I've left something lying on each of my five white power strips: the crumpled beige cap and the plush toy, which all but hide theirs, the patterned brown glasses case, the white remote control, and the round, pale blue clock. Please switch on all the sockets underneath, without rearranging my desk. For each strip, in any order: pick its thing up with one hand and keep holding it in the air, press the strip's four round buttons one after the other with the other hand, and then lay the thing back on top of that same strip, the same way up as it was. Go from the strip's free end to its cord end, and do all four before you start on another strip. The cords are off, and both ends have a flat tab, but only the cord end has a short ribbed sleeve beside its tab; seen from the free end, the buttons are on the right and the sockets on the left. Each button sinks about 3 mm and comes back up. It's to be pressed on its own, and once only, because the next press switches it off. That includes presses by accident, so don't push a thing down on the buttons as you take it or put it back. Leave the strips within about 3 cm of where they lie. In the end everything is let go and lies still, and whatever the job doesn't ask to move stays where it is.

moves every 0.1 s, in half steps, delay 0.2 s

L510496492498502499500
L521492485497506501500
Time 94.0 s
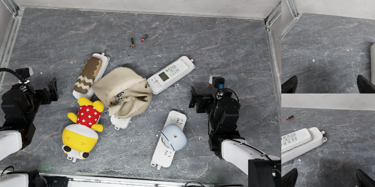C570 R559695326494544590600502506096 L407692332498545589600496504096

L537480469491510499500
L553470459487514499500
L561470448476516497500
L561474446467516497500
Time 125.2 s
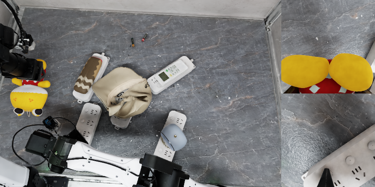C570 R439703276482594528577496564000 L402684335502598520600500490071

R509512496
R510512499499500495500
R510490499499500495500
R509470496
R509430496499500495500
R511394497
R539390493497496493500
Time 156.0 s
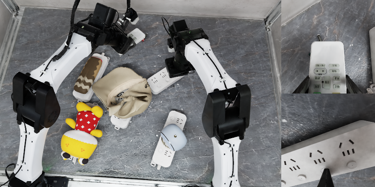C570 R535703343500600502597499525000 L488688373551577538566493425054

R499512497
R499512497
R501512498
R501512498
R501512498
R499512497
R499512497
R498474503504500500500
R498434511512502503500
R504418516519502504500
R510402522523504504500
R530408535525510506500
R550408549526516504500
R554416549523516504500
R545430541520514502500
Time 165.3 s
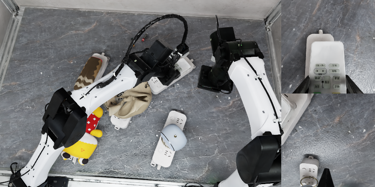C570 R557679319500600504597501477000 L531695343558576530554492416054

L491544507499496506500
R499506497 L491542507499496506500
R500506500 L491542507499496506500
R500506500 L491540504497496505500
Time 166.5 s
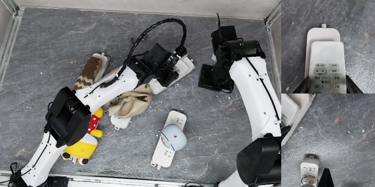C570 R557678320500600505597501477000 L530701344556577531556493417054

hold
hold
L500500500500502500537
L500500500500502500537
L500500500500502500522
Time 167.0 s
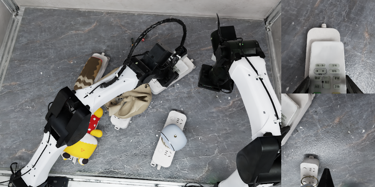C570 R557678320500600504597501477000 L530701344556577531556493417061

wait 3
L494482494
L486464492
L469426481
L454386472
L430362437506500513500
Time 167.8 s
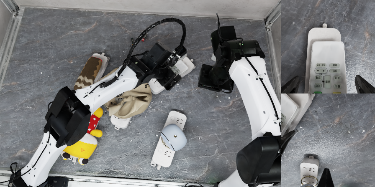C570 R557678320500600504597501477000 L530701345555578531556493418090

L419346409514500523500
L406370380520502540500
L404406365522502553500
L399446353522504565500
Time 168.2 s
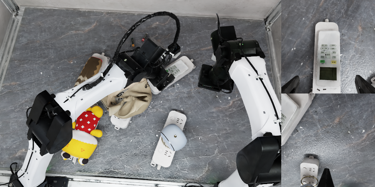C570 R557678320500600504597501477000 L520686338549581533558497418090

L385474354522500572500
L373486363525498576500
L365482372529498576500
L370494398530494570500
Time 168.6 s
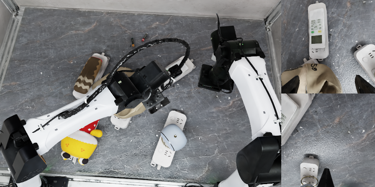C570 R557678320500600504597501477000 L510677315529587539551520416090

L374506419530490562500
L400520468524488545500
L425522504517488529500
L450504517514490515500
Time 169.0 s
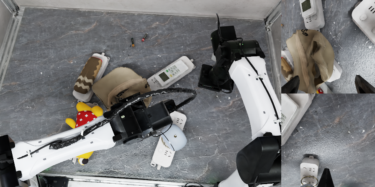C570 R557678320500600504597501477000 L495680296500587549537545419090

L465492516512492507500
L474488508510494506500
L476486504509494505500
L477486503509494505500
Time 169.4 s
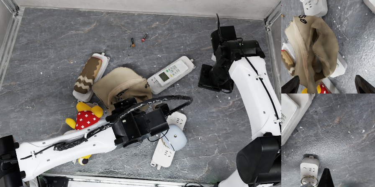C570 R557678320500600504597501477000 L492683297495586551537549421090

L477486503509496505500
L478488501506496506500
L482488499504498505500
L488488497
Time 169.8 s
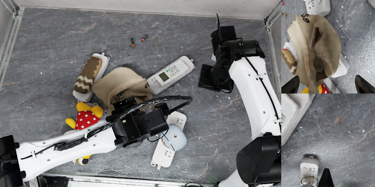C570 R557678320500600504597501477000 L491682298493585553537551423090

L493492496
L497498498
L499504497
L501504498
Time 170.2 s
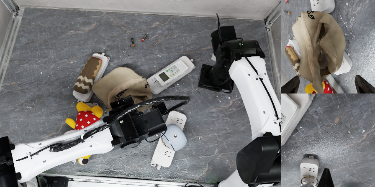C570 R557678320500600504597501477000 L489680298492584554538553424090

L501504498
L501504498
L503504499
L503504499
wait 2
L502504501
L500516512
L499530521
L499548532500500500500
L499560544498498499500
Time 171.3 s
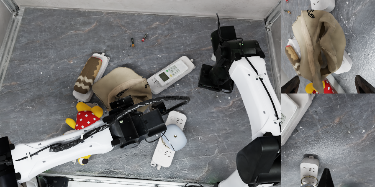C570 R557678320500600504597501477000 L489681298492584554538553424090

L504560544
L510558538
L515546530
L516540524500504496500
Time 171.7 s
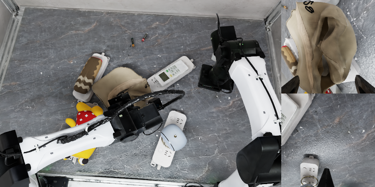C570 R557678320500600504597501477000 L486688304489583554539554425090

L514534520499504497500
L511532516
L509526512
L508520510
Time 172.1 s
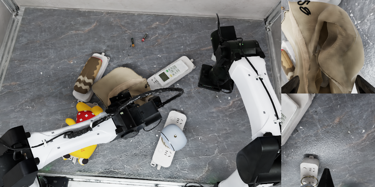C570 R557678320500600504597501477000 L487692307490583555539554425090

L508518507
L507516504
L507516504
L505516503
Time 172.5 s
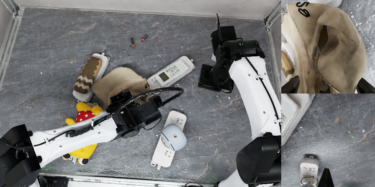C570 R557678320500600504597501477000 L487693308490583555539554426090

L503514502
L503508502
hold
hold
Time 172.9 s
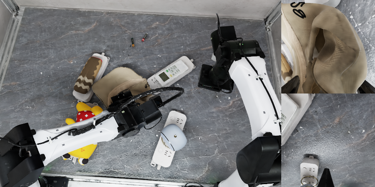C570 R557678320500600504597501477000 L487695308491583554538553425090

hold
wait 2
L500500500500500500495
L500500500500500500495
L500500500500500500492
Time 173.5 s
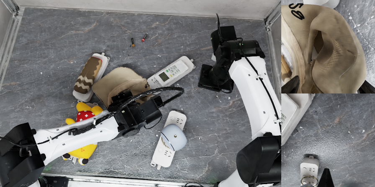C570 R557678320500600504597501477000 L488695308491584554538553424089

L500500500500500500492
L500500500500500500492
L500500500500500500492
L500500500500500500492
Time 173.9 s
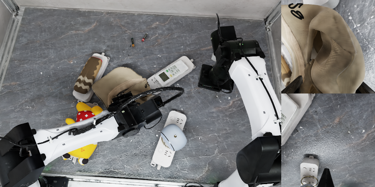C570 R557678320500600504597501477000 L488695308491584554538553424078

L500498500500500500492
L499498502501500498492
L499498502501500498492
L499498502501500498495
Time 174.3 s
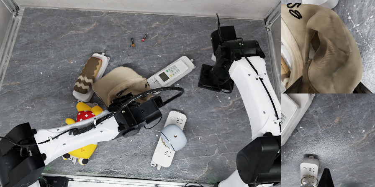C570 R557678320500600504597501477000 L488696308491584553538552424072

L502494501501500498492
L502494501501500498495
L502494501501500498495
L502494501501500498506
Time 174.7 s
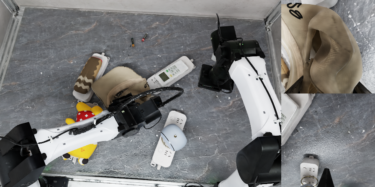C570 R557678320500600504597501477000 L487696308491584553538552424070

L502494501
L502494501
L502494501
L502494501
L502494501
L502494501
L502494501
L502494501
L502494501
L502494501
L502494501
L502494501
L502474501
L502454501
L489414498
L476384497
R480502495500494500500 L436380490499502502500
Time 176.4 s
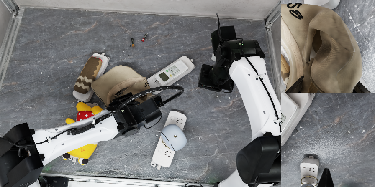C570 R557678320500600504597501477000 L488693308492584554539552424070

R460504490500488500500 L402392485497504505500
R423506477502478501500 L368428479494502510500
R388508465502468501500 L352462474492502514500
R361500459504464500500 L348498469489498514500
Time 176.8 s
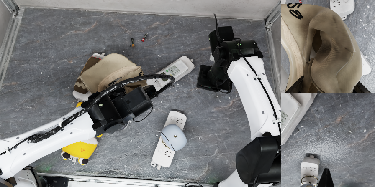C570 R554679319500600504598501480000 L480672309497582557542553426070

R352488460508464502500 L352514471489496514500
R349482460510466503500 L357526474491490511500
R352484460509468505500 L360532476492486509500
R351486461508472507500 L375544479493482508500
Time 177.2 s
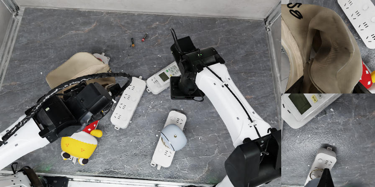C570 R528682310500600501600500506000 L452666305491583555545553428070

R348494465506474506500 L389548482494480506500
R349512463502476504500 L421550488494484506500
R351524461501480503500 L446544496496486502500
R373536466501486503500 L478532501497494501500
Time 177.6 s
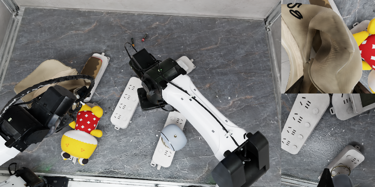C570 R503681304497600505597502526000 L430671302481583552553553434070

R392544474501490503500 L497522505
R435548489 L506514506
R464548502 L507514504
R484530507504504505500 L505514503
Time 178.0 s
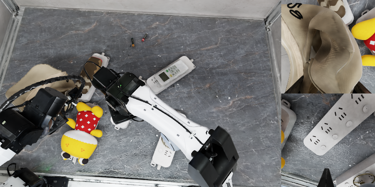C570 R486687297497600503593501536000 L427673301479583551555553435070

R491518507502504504500 L503514502
R491508507 L503514502
R492504505 L502512501
R493504503 L502508501
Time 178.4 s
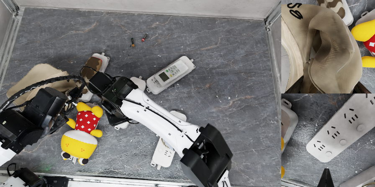C570 R484691297497600503593502536000 L427674302480583551555553435070

R496504502 L502506501
R497504501 L500502500
R498504499
R500504500
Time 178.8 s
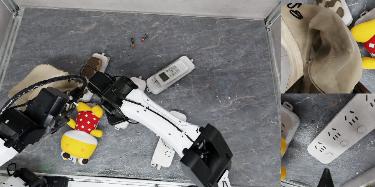C570 R483691298496600504594503535000 L428675302480584551555553435070

R501504498
R501504498
R501504498
hold
hold
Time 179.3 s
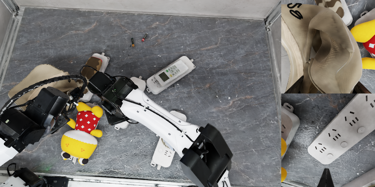C570 R483692298495600504594503534000 L428675302480584551555552435070

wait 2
R503516499498500496500
R507532500494502494500
R508546498492502490500
R509552496488500488500
R508544498492500490500
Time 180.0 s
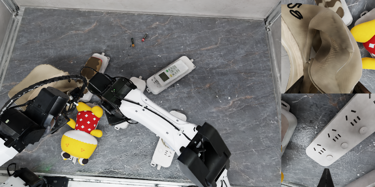C570 R483695298498600502594502534000 L428675302480584551555552435070

R505532499493500491500
R506520501
R504516500
R504514500
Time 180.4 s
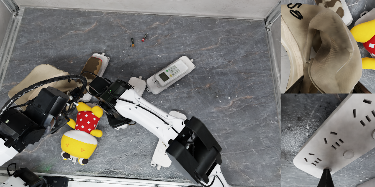C570 R484702297503600497594498534000 L428675302480584551555552435070

R505514499
R505510499
R505510499
R505510499
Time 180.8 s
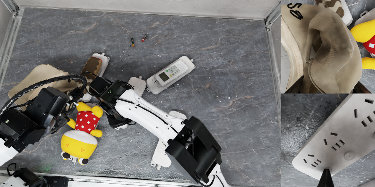C570 R484703297503600498594498534000 L428675302480584550555552435069

R505510499
R505510499
R505510499
R505510499
R505510499
R505510499
R505510499
R505510499
R500474504504500505500
R495438509509500512500
R497420517514502515500
R499404525516506519500
R511414548516512519500
R520428568514516515500
R520450563510516511500
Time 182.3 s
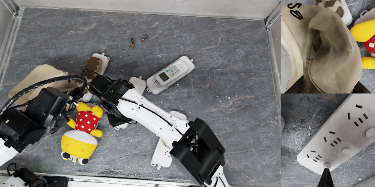C570 R485698299499600501595501533000 L428675302480584550555552435069

R515466549508512507500
R505478522504504505500
R499484509
R497484505
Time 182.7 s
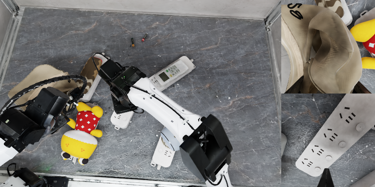C570 R488694308496600505597503525000 L428675302480584550555552435069

R493484503
R493484503
R493484503
R495484504
R496486502
R500490500
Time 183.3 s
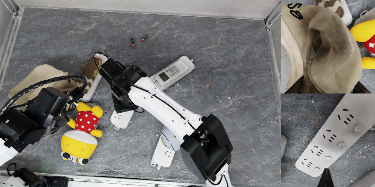C570 R488694308495600505597504524000 L428675302480584550555552435069

R501494498
R501496498
R501496498
R500496500
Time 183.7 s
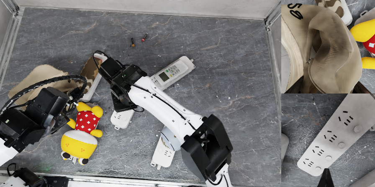C570 R488693308495600505597504524000 L428675302480584550555552435069

R500496500
R500496500
R500496500
R500496500
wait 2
R500496500
R501512498498500496500
R504528498494500494500
R505544496492502490500
R506560494488502488500
R506566494487500487500
R507566492487502487500
R507556492490500489500
R507550492491500492500
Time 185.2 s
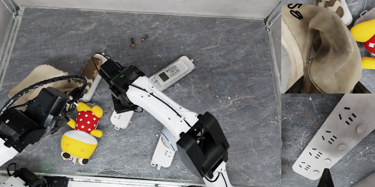C570 R488697308498600502597502525000 L428675302480584550555552435069

R506542494492502493500
R506542494494502494500
R506540494494500494500
R506538494494500494500
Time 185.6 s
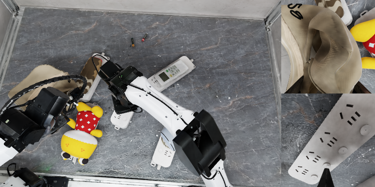C570 R488699308499600501597501525000 L428675302480584550555552435069

R506534494494500494500
R504534493494500494500
R506532494494500494500
R505522496496502495500
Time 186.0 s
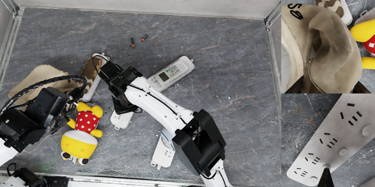C570 R489701308500600500597500525000 L428675302480584550555552435069

R504512498
R502510497
R502510497
R504510498
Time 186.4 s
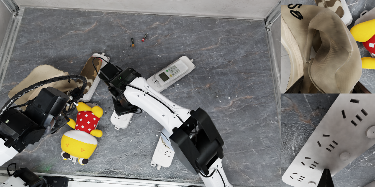C570 R489703307501600499597500525000 L428675302480584550555552435069

R504510498
R504510498
R504510498
R504510498
R504510498
R504510498
R504510498
R499472502504500505500
R494434506510500511500
R495418516515502514500
R497402524517504518500
R506402548519508519500
R516408570522514518500
R518422571518514516500
R516438559516512512500
R504448533511506509500
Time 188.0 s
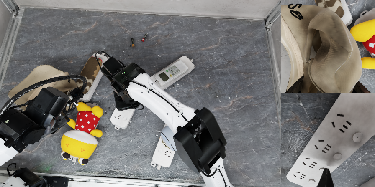C570 R491699314497600503598502519000 L428675302480584550555552435069

R497456517509502508500
R494458513508500507500
R494458510508500507500
R492458509508500507500
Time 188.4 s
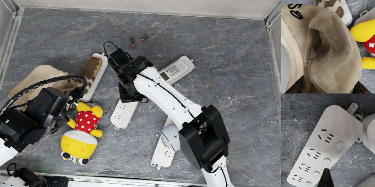C570 R493697317496600504599503516000 L428675302480584550555552435069

R492458509509498508500
R492462509509500508500
R496468507509500505500
R494468506507500504500
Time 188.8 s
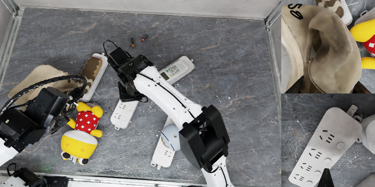C570 R493696317496600505599503516000 L428675302480584550555552435069

R497470505507500504500
R500474504507500504500
R502484501
R501496498
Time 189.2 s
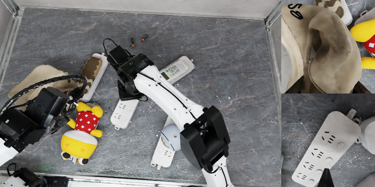C570 R492694318494600507599505516000 L428675302480584550555552435069

R501510498
R503514499
R503514499
R503514499
